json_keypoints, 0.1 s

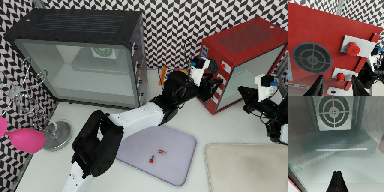R 489 -322 152, 86 51 -11, 51 -86 -2, 0. L 473 -199 230, 50 -87 0, -84 -48 26, 48. Camera 2 -2 725, 62 9 -78, 5 -100 -8
{"right": {"points": [386.6, -382.3, 164.9, 484.2, -313.0, 152.2, 494.3, -330.2, 151.8]}, "left": {"points": [412.7, -95.2, 230.9, 444.5, -215.5, 239.1, 501.0, -182.8, 221.6]}}

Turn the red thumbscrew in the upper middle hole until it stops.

{"right": {"points": [386.6, -382.1, 165.0, 484.2, -312.8, 152.2, 494.4, -330.1, 151.8]}, "left": {"points": [410.8, -96.4, 232.8, 450.9, -211.4, 259.7, 488.8, -190.2, 206.8]}}
